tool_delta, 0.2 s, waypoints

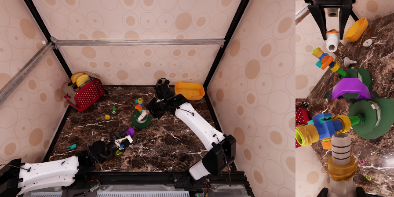R 3 634 439, -56 76 32, 60 64 -47, 31. L -94 669 321, 67 10 73, 53 62 -57, 40. Camera 878, 1 77 64, 100 -1 0

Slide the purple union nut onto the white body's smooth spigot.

R501502501499500500490 L538476508514522501489
